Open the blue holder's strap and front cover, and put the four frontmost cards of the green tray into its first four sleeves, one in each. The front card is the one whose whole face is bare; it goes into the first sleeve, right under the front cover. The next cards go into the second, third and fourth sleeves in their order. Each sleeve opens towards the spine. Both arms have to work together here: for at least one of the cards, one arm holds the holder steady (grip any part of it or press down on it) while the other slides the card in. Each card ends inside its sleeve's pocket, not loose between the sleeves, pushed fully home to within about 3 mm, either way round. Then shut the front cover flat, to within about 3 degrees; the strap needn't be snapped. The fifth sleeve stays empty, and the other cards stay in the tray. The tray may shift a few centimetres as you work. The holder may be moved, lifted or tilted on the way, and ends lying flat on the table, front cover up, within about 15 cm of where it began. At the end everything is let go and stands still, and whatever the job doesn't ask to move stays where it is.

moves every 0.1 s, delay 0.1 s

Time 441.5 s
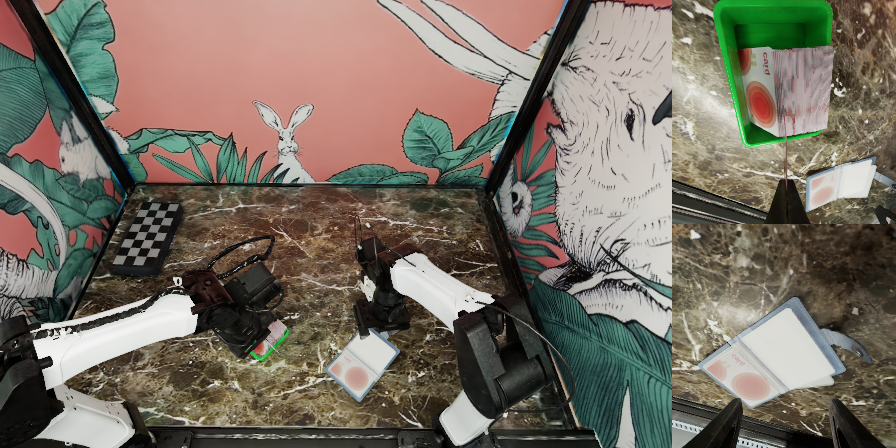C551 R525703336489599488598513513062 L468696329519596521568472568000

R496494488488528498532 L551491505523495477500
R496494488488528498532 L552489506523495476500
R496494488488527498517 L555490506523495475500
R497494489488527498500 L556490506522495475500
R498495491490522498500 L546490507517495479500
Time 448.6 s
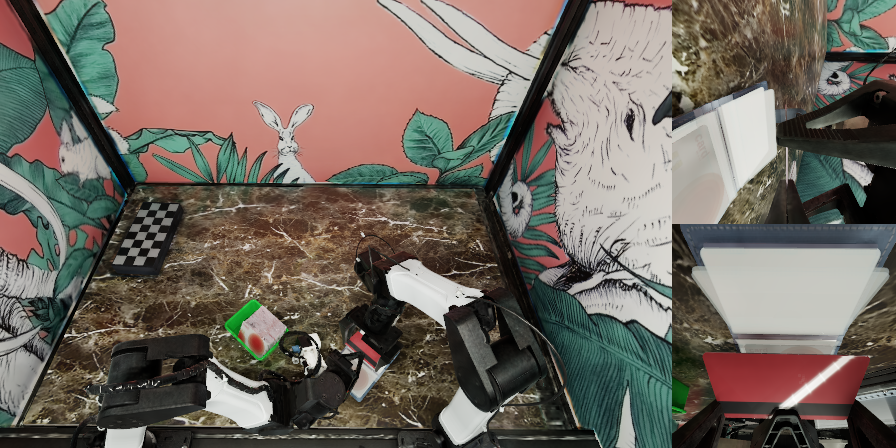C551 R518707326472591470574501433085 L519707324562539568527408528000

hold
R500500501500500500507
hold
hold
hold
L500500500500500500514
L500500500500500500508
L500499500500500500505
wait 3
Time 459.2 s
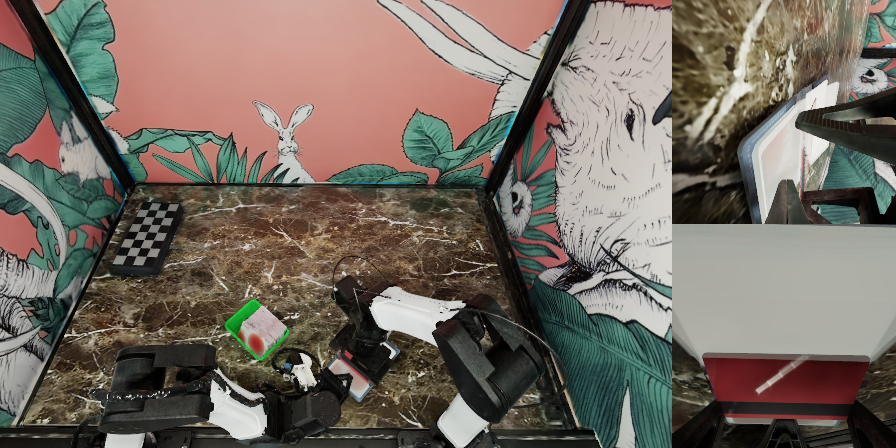C551 R516718322486598484576500435085 L512719317559552562536415538000

R510504516509502493500 L497504499
R510504516508502494500 L497504498
R512504517509502493500 L497504499
R509503514507502495500 L497505498
R503502508504500498500 L497504498
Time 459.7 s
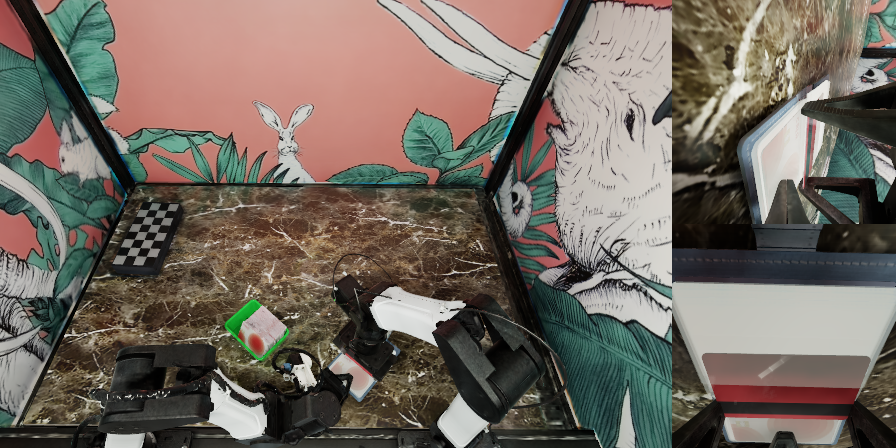C551 R519719326493599491575499434085 L512719317559552561536415538000

R503502508504500498500 L497504498
R504503510505500498500 L496505499
R503502509504501498500 L496505499
R501502508503501499500 L496505499
R498501504 L497505498
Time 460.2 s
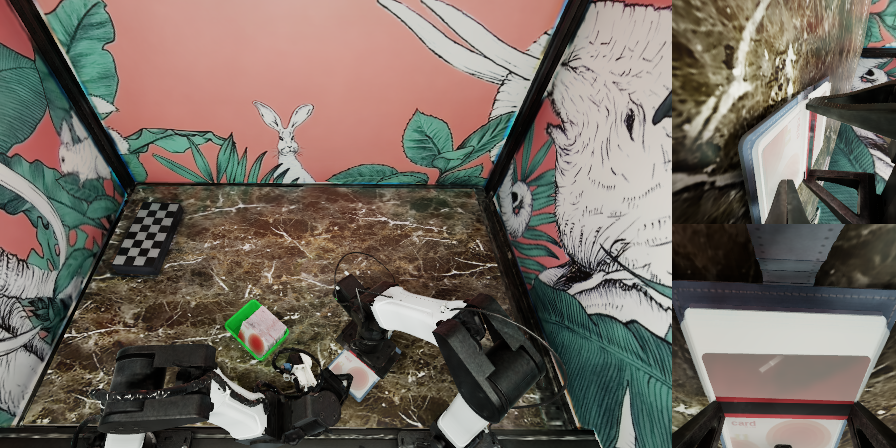C551 R521719328496600494575499434085 L512719316559552561536415538000

R498501504 L497505498
R498501504 L497504498
R498501504 L496505499
R498501504 L497504499
R498501504 L496505499
R498501504 L497504498
R498500504 L497504498
R498500504 L497504498
R498500503 L497504499
R499500503 L496505499
R499500502 L497505498
R499500502 L497504498
R499500502 L497504498
R499500502 L496504499
R499500502 L496504499
R499500502 L496505499
R499500502 L497504498
R499500502 L497504498
R499500502 L497504498
R500500503 L496504499
R500500503 L496504499
R501500503 L496504499
R502500504 L497504498
R502500503501500501514 L497504498
R502500503501500500509 L496504499
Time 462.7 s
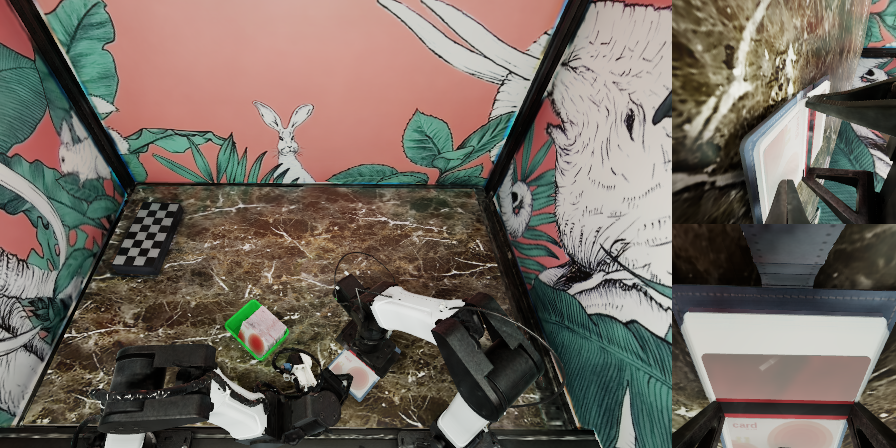C551 R521720328496600494575499434087 L513719316559552561536415538000

R502500502501500500506 L496504499
R503500500 L496505499
R503500499 L497504498
R503500499 L497504499
R504494500501499499500 L496504499
R505488500503499498500 L496504499
R507485503509499496500 L497505498
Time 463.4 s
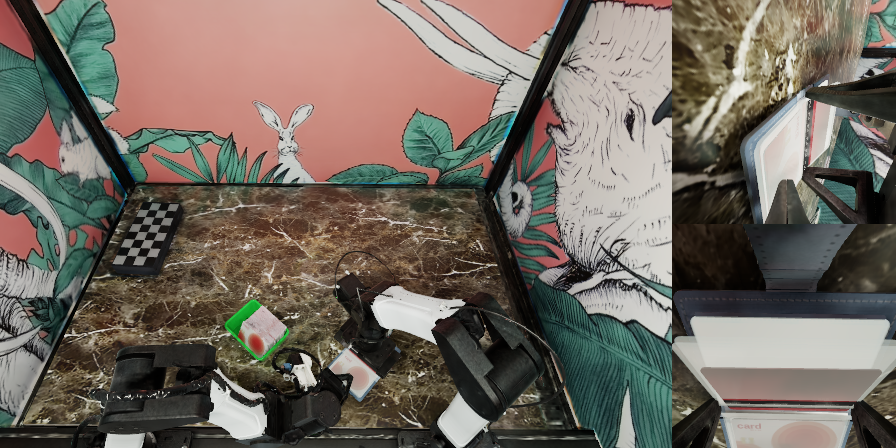C551 R521720329495600496574501433093 L513719316559552561536415538000

R509482505515500494500 L497504498
R509483503519500493500 L497504498
R507486496518500493500 L496504499
R505493489509478491500 L496504499
R502497488501457488500 L496505499
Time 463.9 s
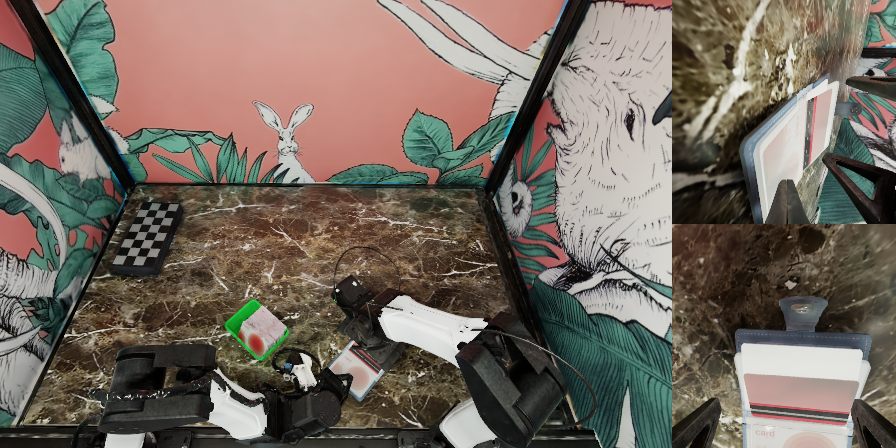C551 R525713336506597524577511437093 L513719316559552561536415538000

R500500487495438485467 L497505498
R498501483492427483467 L497504498
R497502481490422482482 L497504498
R496502480489419481500 L496504498
R495502480488418481500 L496504499
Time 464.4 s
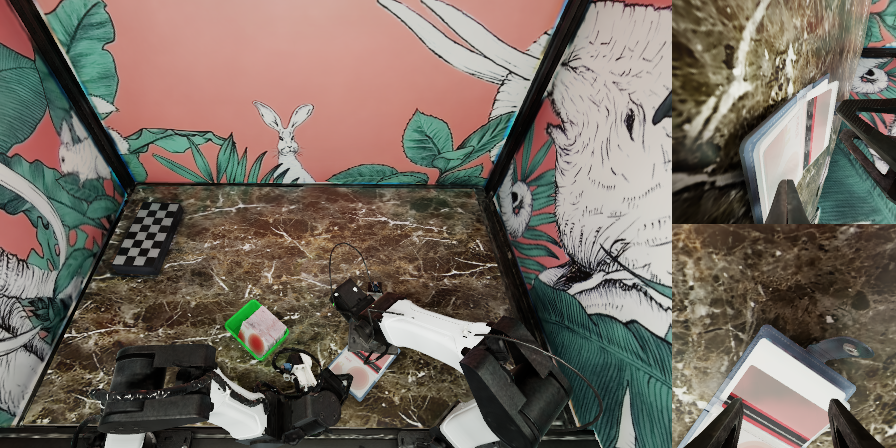C551 R525713338508596528599489507060 L513719316559552561536415538000

R495502480488417481500 L496504499
R494504479489438487500 L496504499
R493507479490460494500 L497505498
R493509479491477499500 L497504498
R493510479491486501500 L496504498
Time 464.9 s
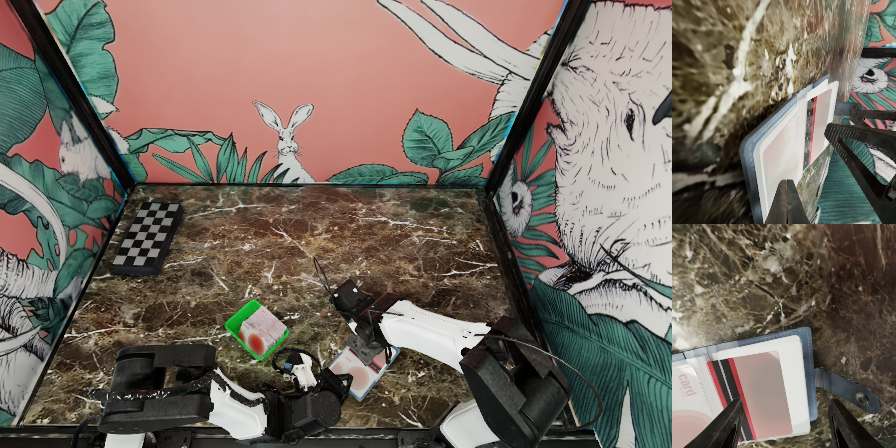C551 R525714337508595529572475564060 L513719316559552561536415538000

R492508479491490502500 L496504499
R492507479491493503500 L496504499
R493507479491494503500 L496505499
R493506478491495503500 L496505499
R494506478490495503500 L497504498
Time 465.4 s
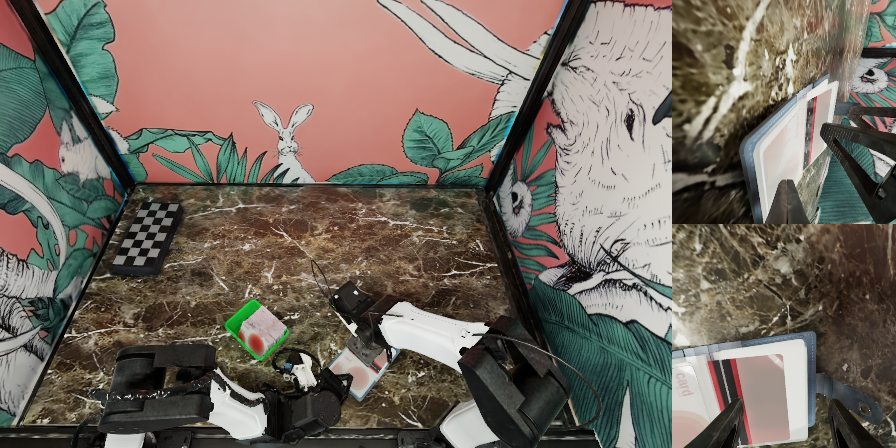C551 R525714338508595529570474567060 L513719316559552561536415538000

R494506478490495503500 L497504498
R494506479491495503500 L497504498
R495504482492497503500 L496504499
R495502488494498503500 L496504499
R496499494496499503500 L496505499
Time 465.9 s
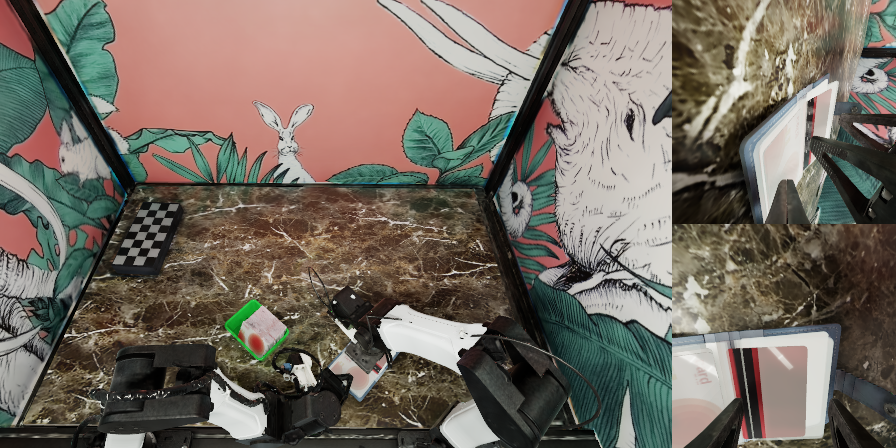C551 R524716333506597523567479571060 L513719316559552561536415538000

R497498498 L496505499
R498498501 L497504499
R499498502 L497504498
R499498503 L497504498
R499498503 L497504498
